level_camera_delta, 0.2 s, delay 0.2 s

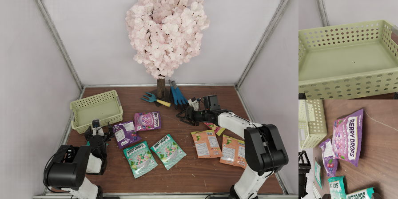R 154 763 508, -80 54 28, 56 83 1, 44. L -289 780 470, -26 18 95, 96 7 26, 92. Camera 882, -2 76 64, 100 2 0

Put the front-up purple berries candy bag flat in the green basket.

R474490498487492514499
